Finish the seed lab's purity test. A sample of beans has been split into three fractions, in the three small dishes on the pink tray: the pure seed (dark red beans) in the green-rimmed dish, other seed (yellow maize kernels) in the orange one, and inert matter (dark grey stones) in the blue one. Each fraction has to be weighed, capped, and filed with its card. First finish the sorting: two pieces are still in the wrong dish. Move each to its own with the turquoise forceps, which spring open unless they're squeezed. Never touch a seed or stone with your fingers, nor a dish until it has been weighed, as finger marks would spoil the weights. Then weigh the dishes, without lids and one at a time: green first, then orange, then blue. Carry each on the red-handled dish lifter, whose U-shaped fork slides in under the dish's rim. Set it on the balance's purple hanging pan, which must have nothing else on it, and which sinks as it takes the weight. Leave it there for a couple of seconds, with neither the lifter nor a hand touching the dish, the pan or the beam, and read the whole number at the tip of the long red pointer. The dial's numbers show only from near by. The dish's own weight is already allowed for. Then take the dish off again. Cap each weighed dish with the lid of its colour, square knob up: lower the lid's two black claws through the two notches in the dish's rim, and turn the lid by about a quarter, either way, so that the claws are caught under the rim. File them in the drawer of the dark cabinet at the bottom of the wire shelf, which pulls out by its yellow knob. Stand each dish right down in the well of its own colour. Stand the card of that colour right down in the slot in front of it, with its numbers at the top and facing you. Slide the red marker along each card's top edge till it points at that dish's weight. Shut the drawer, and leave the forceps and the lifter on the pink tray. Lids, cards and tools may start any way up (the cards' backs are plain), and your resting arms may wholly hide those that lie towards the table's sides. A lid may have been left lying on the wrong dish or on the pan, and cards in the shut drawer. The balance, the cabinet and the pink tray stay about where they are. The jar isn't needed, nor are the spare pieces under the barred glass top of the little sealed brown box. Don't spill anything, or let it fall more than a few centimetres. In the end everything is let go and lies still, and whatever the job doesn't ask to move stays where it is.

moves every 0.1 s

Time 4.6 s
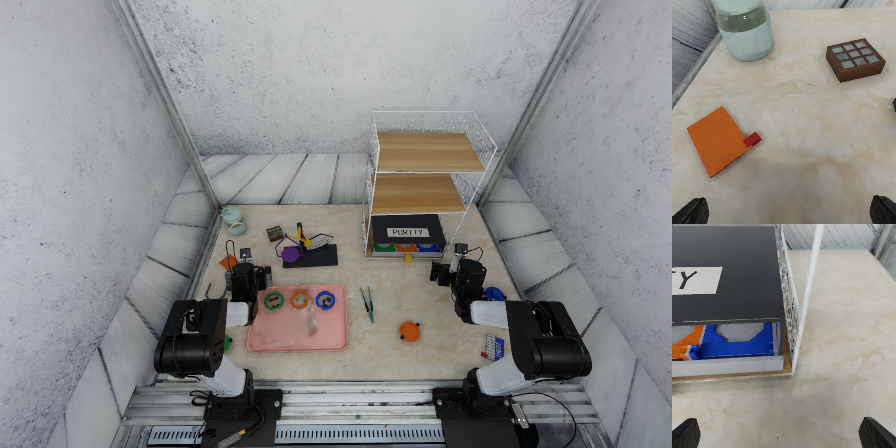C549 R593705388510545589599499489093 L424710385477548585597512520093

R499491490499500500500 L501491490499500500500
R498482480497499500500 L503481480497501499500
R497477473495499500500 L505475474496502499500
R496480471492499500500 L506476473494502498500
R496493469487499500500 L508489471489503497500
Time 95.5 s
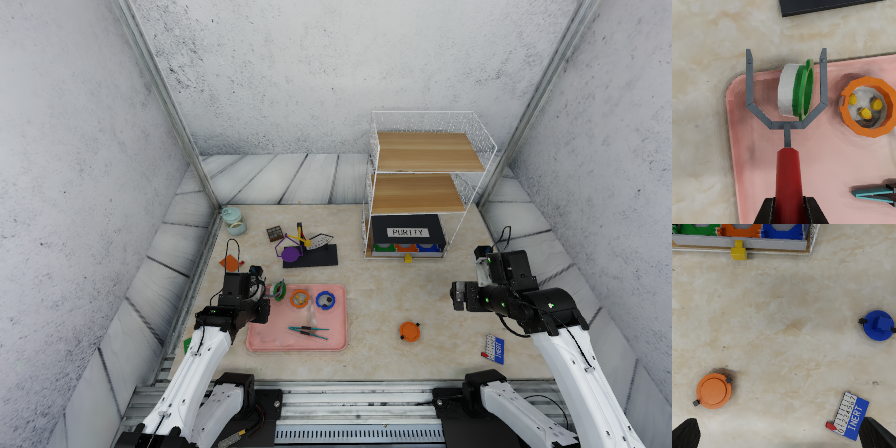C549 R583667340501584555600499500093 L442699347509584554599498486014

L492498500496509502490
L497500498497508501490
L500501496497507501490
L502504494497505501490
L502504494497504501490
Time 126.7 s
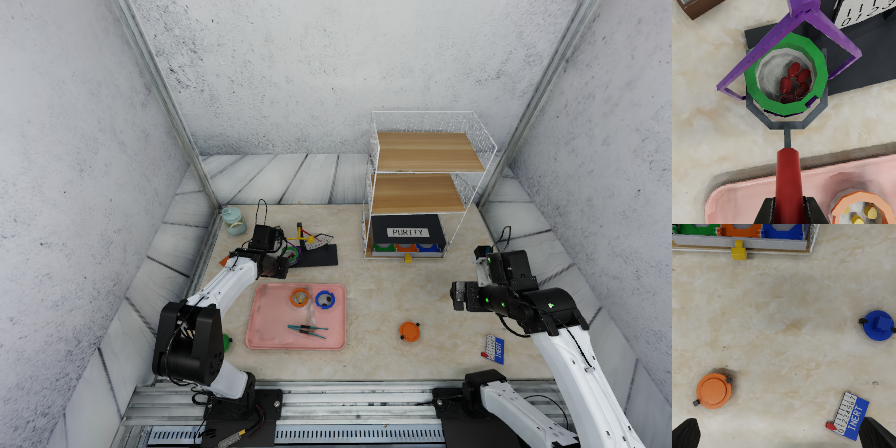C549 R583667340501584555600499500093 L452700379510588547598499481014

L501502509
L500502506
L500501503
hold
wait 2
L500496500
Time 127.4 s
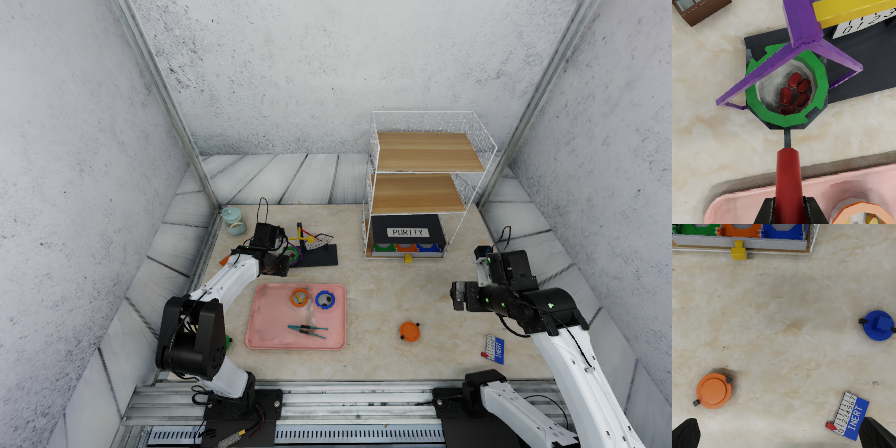C549 R583667340501584555600499500093 L452700381510588547598499481014

L500491500
L500487499
L499485497
L499483496
L499481495
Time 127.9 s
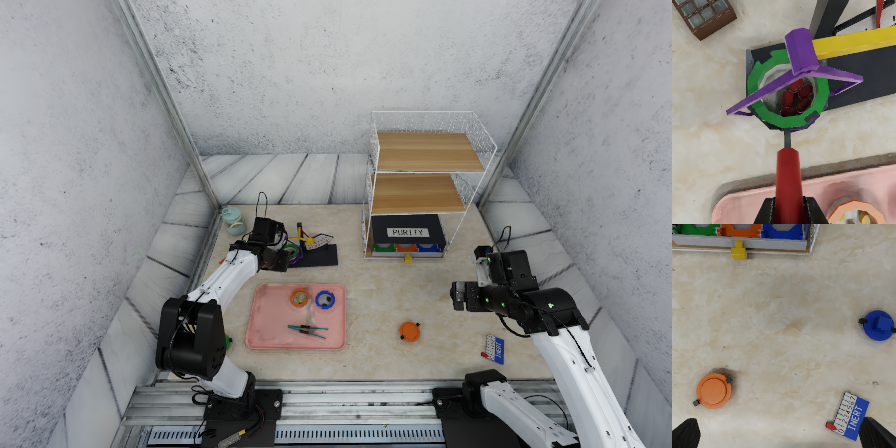C549 R583667340501584555600499500093 L452695382510587548598499481014

L498480491
L498482488
L496487478
L496489471
L495492466
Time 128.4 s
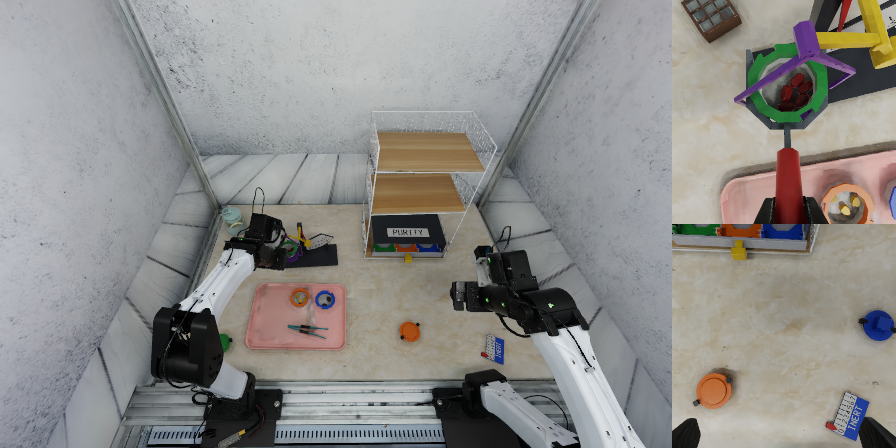C549 R583667340501584555600499500093 L452689379510587548598499481014

L494499462
L494504463497500501490
L495505467497500501490
L495505472
L496505479
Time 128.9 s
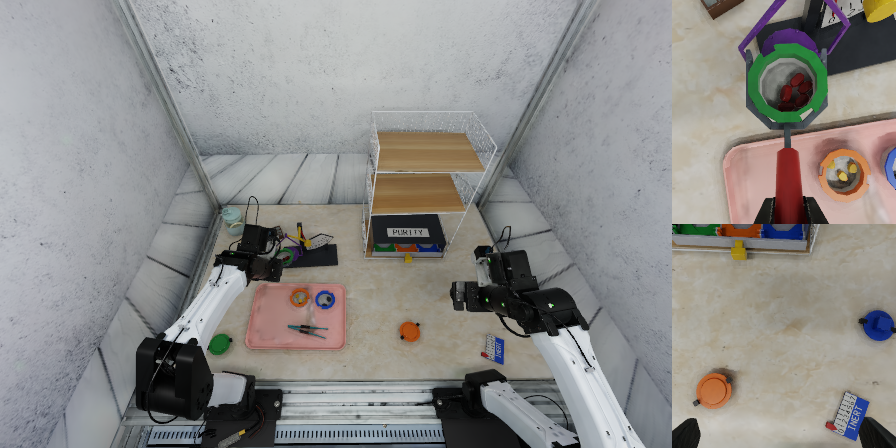C549 R583667340501584555600499500093 L450688369510587548598499482014

L497505481
L497505482
L497505481
L497504481
L497504482
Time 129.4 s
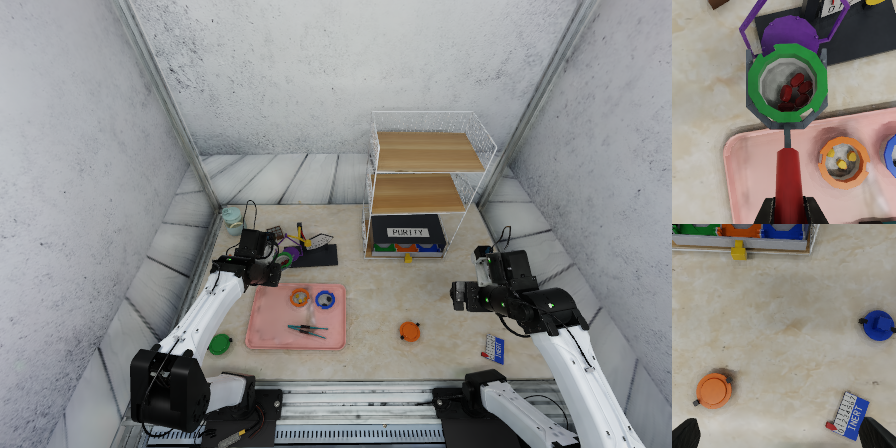C549 R583667340501584555600499500093 L449688366510587548598499482014

L497505481
L498505484
L498506487
L499506490
L499506490
L499506490
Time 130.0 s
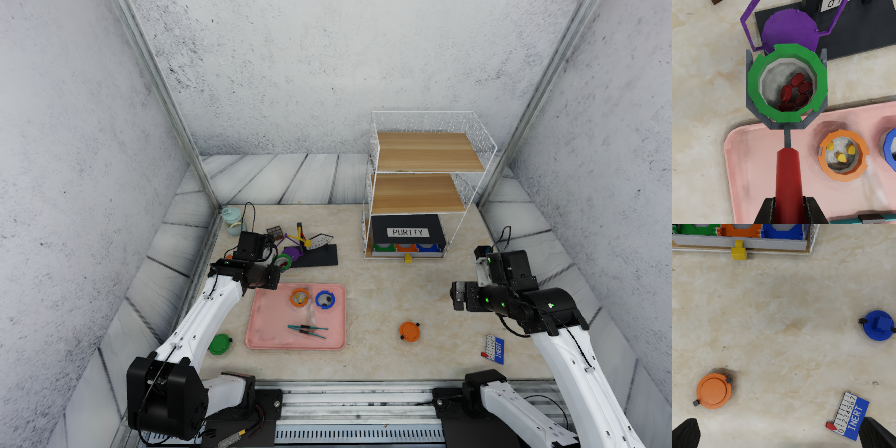C549 R583667340501584555600499500093 L449688364509587548598500482014

L499506490
L499504492
L500502496
hold
hold
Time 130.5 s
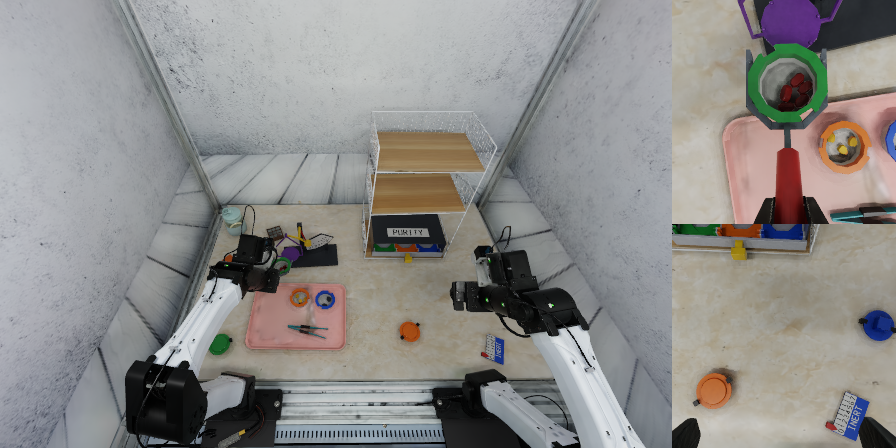C549 R583667340501584555600499500093 L448689361509588547598500482014

hold
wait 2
L515499495500503500490
L529498490500506499490
L531498488500507499490
L531500487499508499490
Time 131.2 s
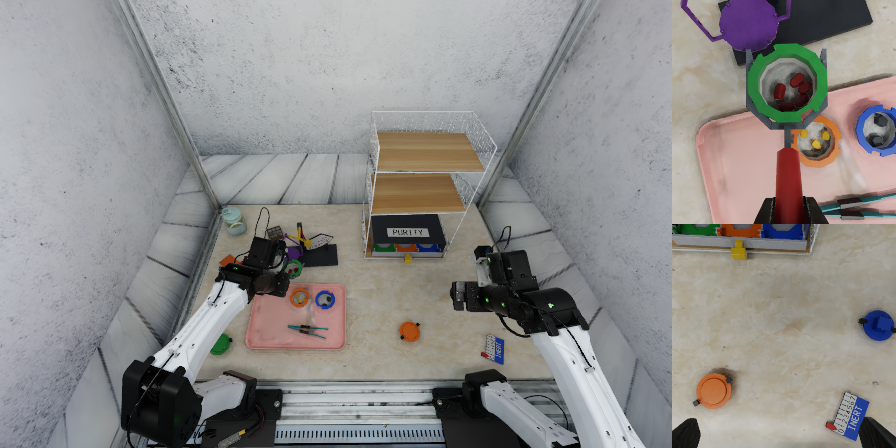C549 R583667340501584555600499500093 L457688358514588546596499473014

L531504487499509500490
L530505488499509501490
L532506487500511500490
L533506489500512500490
L531505491501511500490
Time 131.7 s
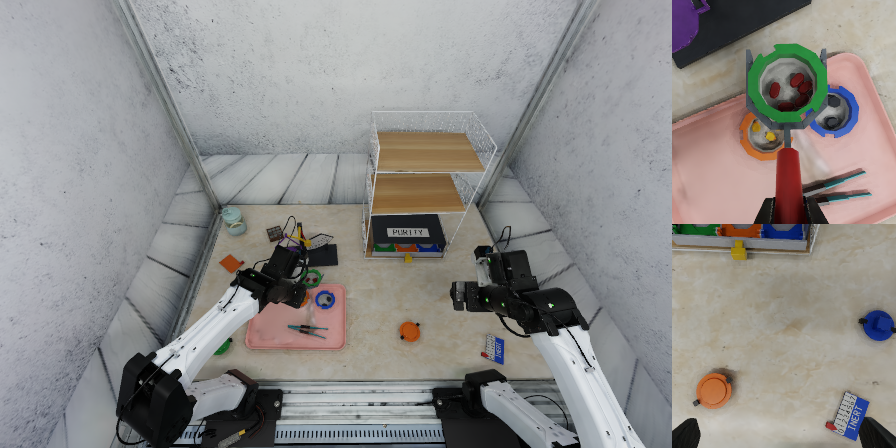C549 R583667340501584555600499500093 L471690352521588542590499457014

L534505492501513500490
L537507493501514500490
L534508494500513500490
L536508493501515500490
L539508493501516499490
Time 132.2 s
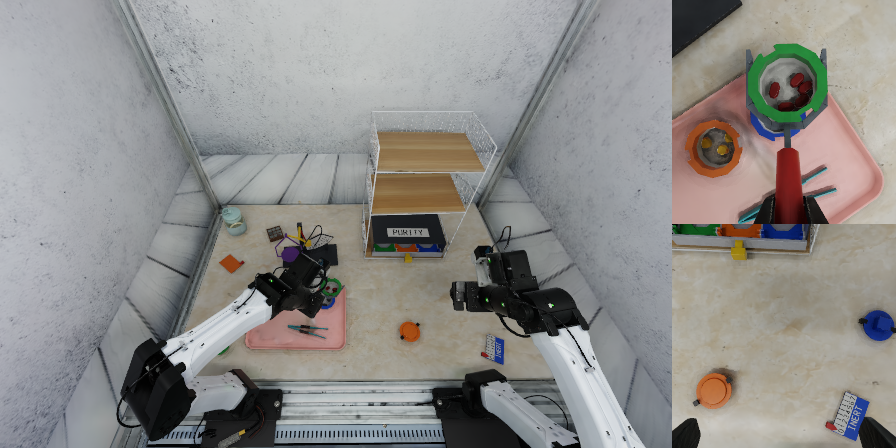C549 R583667340501584555600499500093 L484693346528589537581500441014

L537507493501516499490
L539507493501516499490
L542506492501517498490
L541504493501516498490
L544503493501515497490
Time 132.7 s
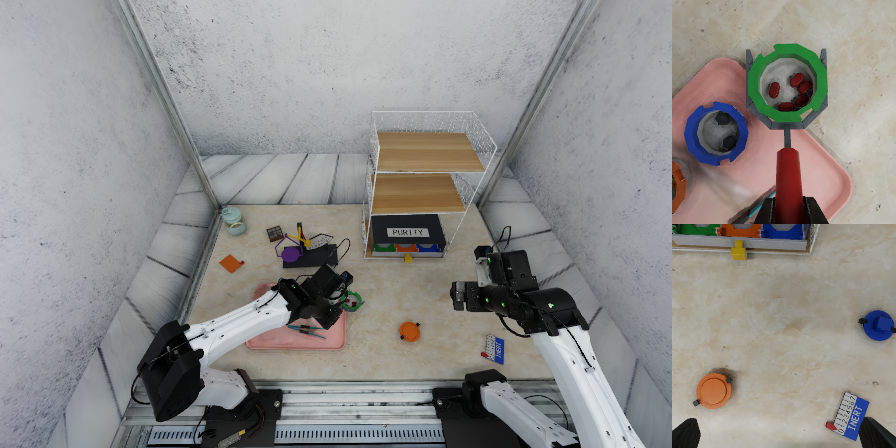C549 R583667340501584555600499500093 L496698341532590530568500426014

L546501494502515496490
L544499496503513495490
L539506497502511495490
L533510500502508496490
L530512501502507496490
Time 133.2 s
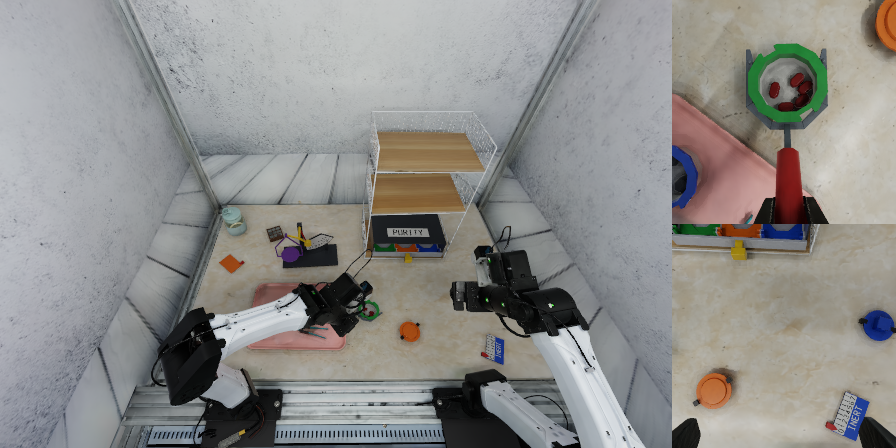C549 R583667340501584555600499500093 L508702337536589526557500418014

L523509501501506497490
L516510502501504497490
L511512502501503497490
L508515501500503498490
L506514501
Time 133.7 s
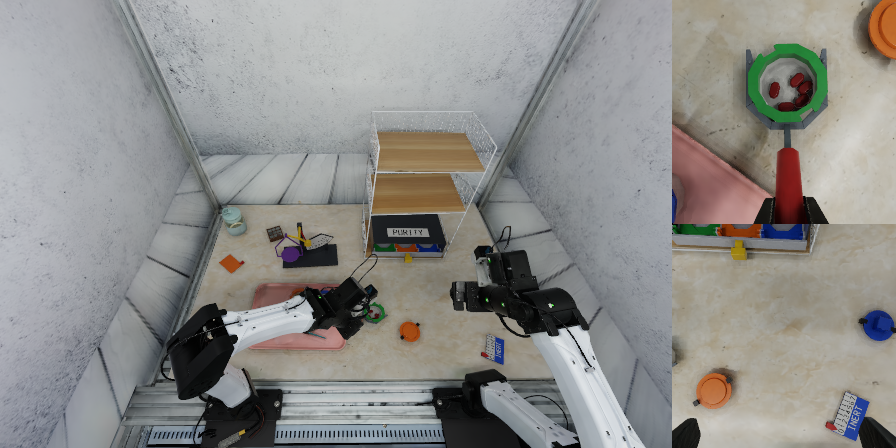C549 R583667340501584555600499500093 L511706337539588526556500417014

L507512501
L507511501
L506510501
L506511501
L506511501
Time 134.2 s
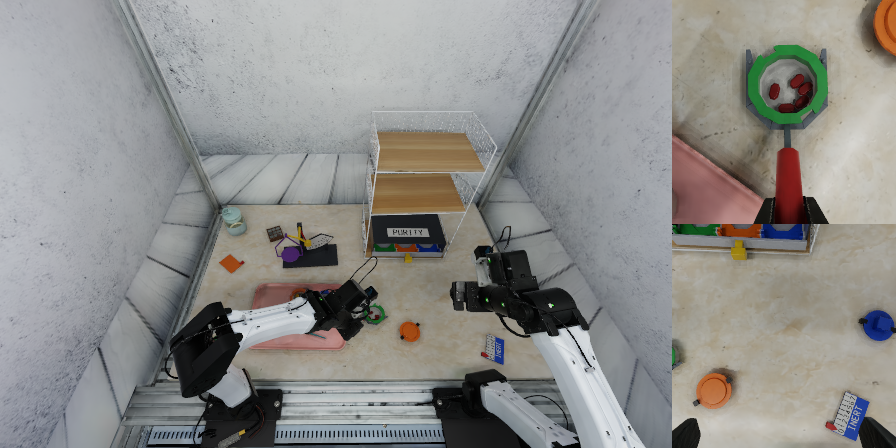C549 R583667340501584555600499500093 L512709337539588526556500417014

L505511500
L504510499
L504508499
L504507499
L503507499
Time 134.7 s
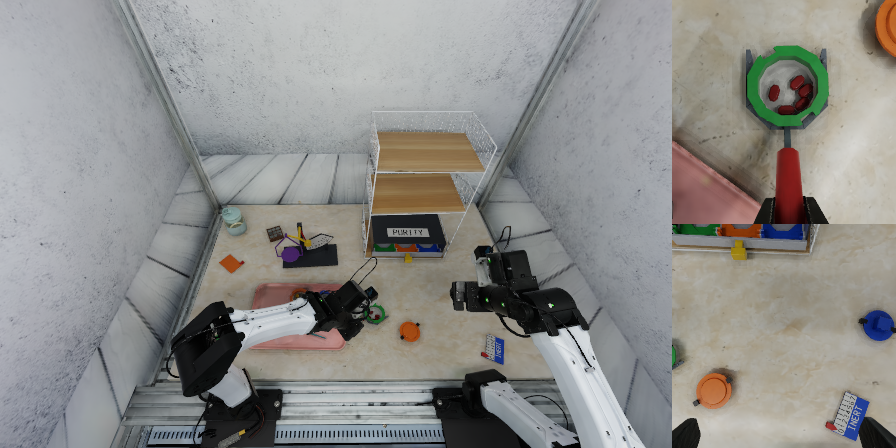C549 R583667340501584555600499500093 L512710338540588527555500417014

L503507499
L502506499
L501503499
hold
hold
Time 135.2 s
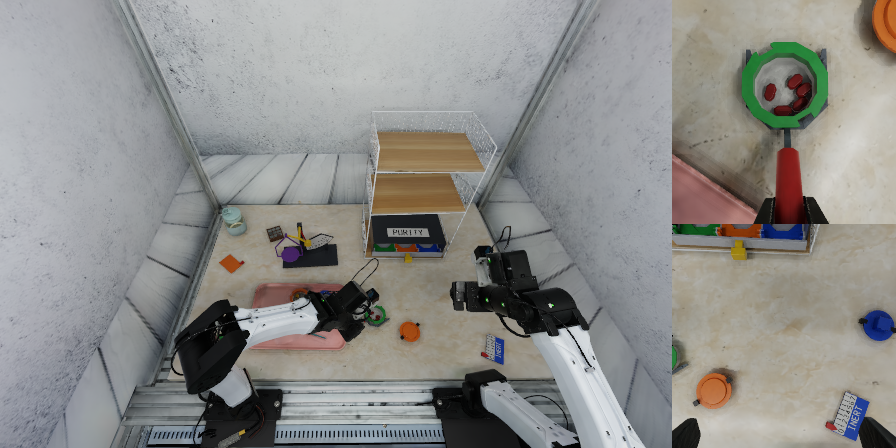C549 R583667340501584555600499500093 L513711337540588525554499416014

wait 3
L499501500
L500502500
L493501496
L486500492
L480498488
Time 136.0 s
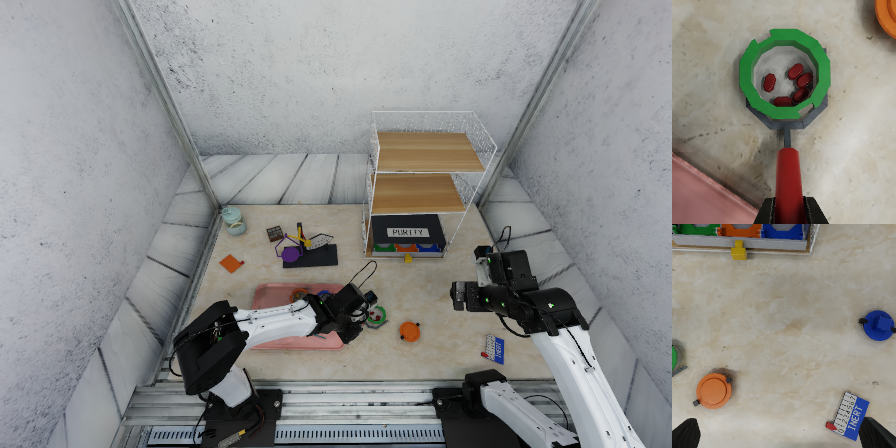C549 R583667340501584555600499500093 L511713336540588524553499415014

L477494485
L477493485
L478493486
L481484488
L483477490
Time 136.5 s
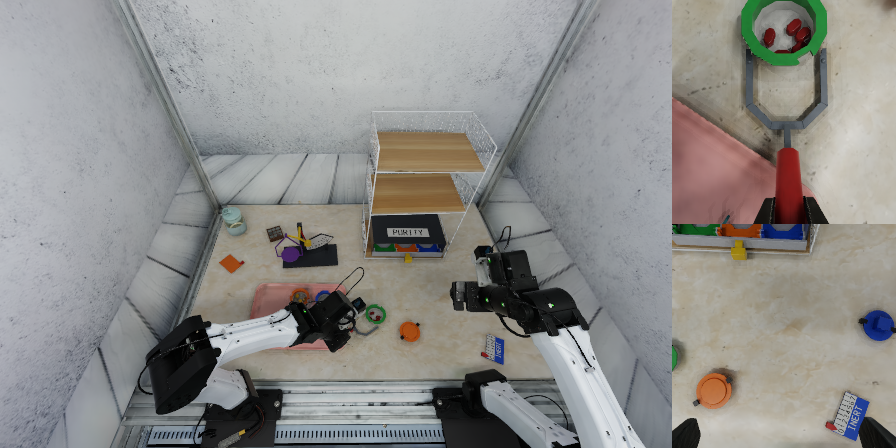C549 R583667340501584555600499500093 L503710330541588525553499415014

L482460493500498500490
L480448495500496501490
L471452498500492501490
L461464499500489501490
L449482497498486503490
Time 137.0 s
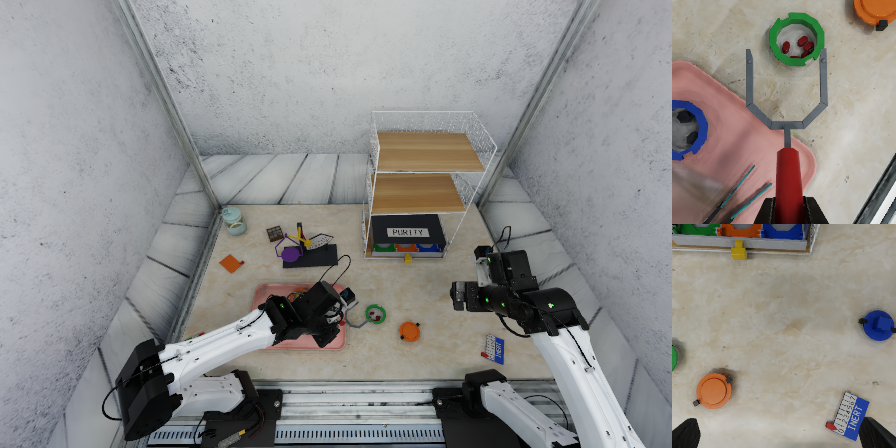C549 R583667340501584555600499500093 L495695330542586528558499418014

L459492496497489504490
L458499495497488504490
L455503496497486504490
L448503496498484503490
L459500497499487502490
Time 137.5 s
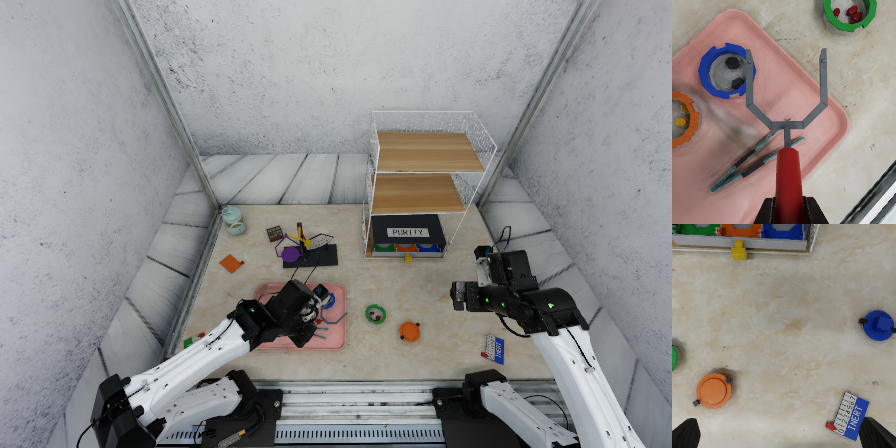C549 R583667340501584555600499500093 L479693329536587533570498429014

L460502497499487502490
L459505497499487503490
L452507497499485502490
L464504495499490502490
L467506495499492502490
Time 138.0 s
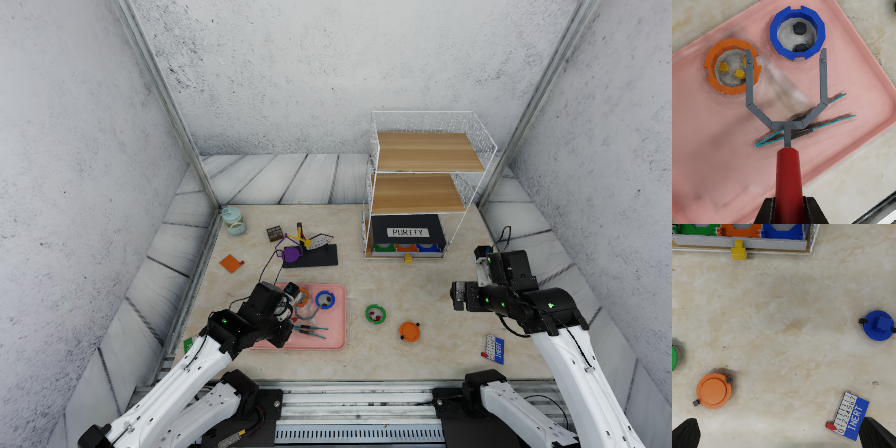C549 R583667340501584555600499500093 L463694330528587540583499444014

L470508496499494501490
L468511496499494501490
L477513497499496501490
L488513498
L495513500
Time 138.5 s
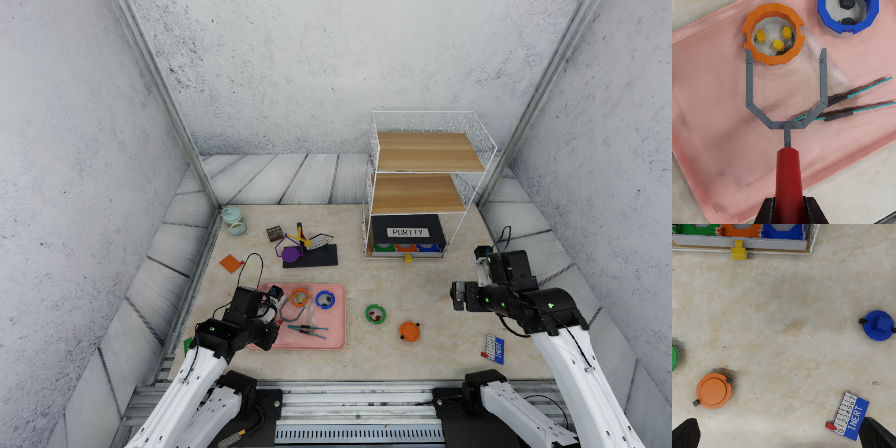C549 R583667340501584555600499500093 L453700330523588541588499452014

L497510503501501499490
L498507505
L498505505
L498504505502500499490
L498504505
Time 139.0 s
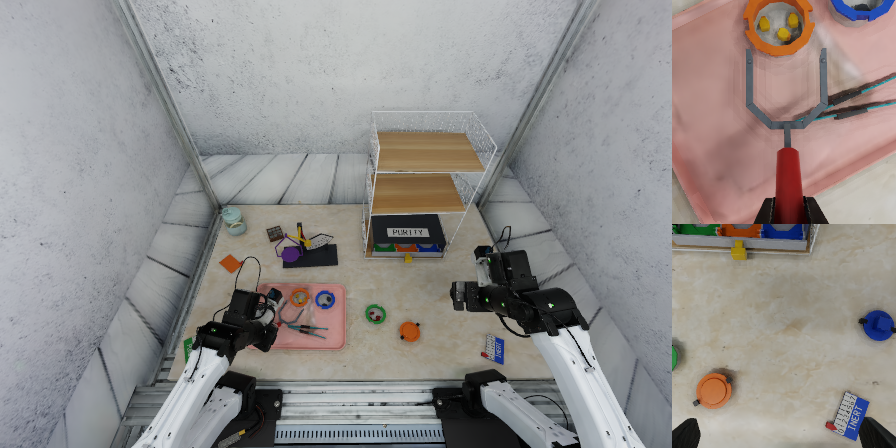C549 R583667340501584555600499500093 L452704330523588541588499452014

L498504505502499499490
L499503504
L500500503
L501498502
L501498501
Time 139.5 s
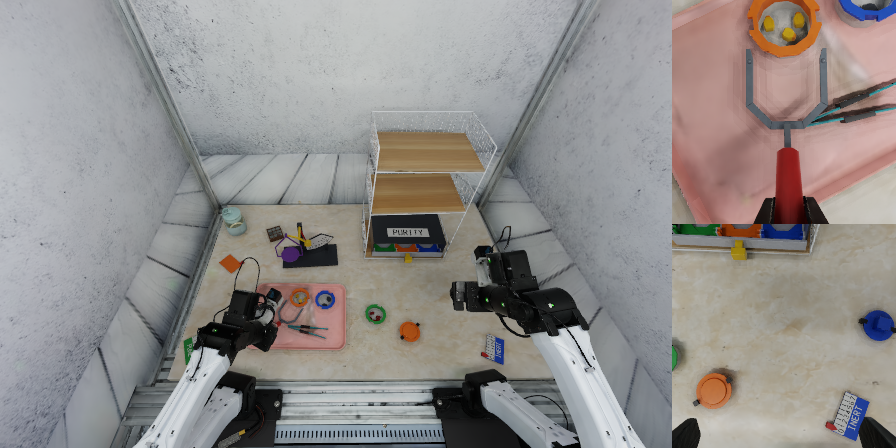C549 R583667340501584555600499500093 L451705331523588542588499453014

L500498501
L500498501
L500498501
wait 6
L500503500
L500506500
L500509500
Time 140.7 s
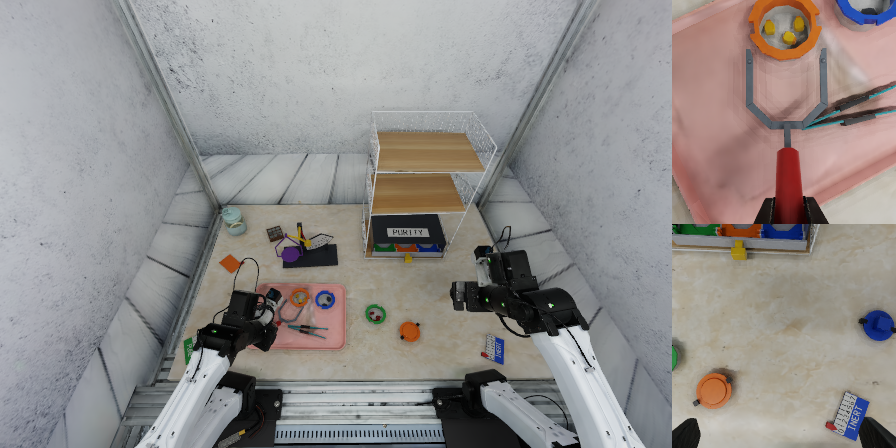C549 R583667340501584555600499500093 L451706331524587543588499453014

L499510500
L500509501
L500509502
L501509501
L501507500
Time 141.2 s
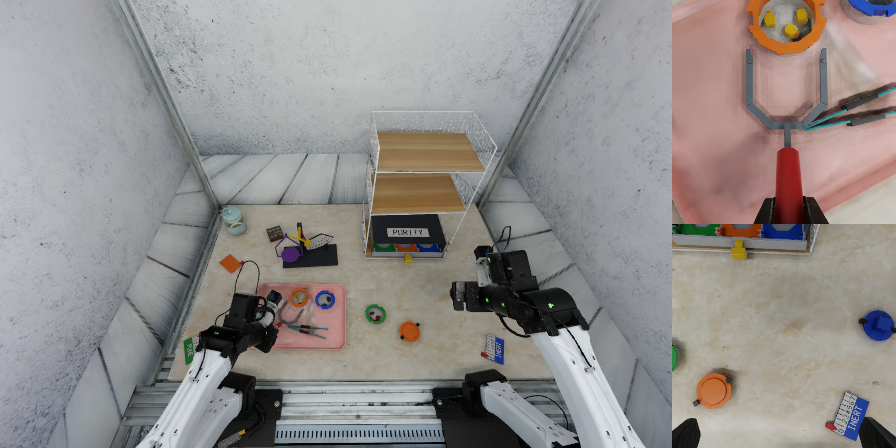C549 R583667340501584555600499500093 L451709332524587543588499453014

L500504500
L500502500
L500503500
L500503499
L500503499
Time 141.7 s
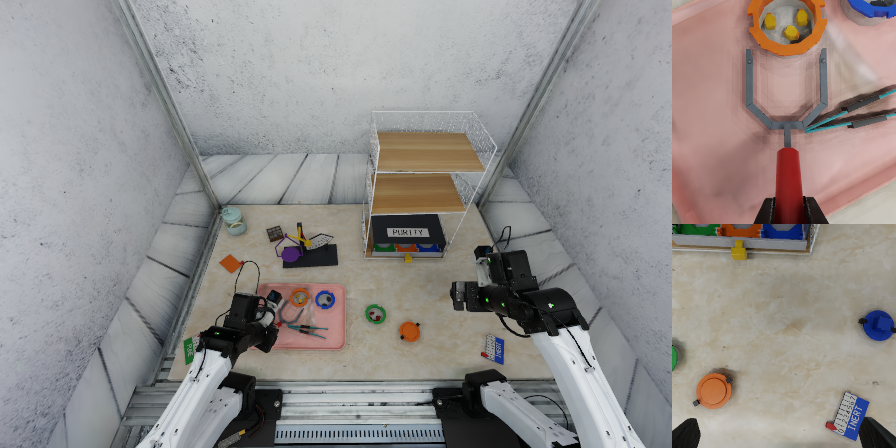C549 R583667340501584555600499500093 L451709332524587543588499453014

L500503499
L500502499
hold
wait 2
L501500501
L502501503
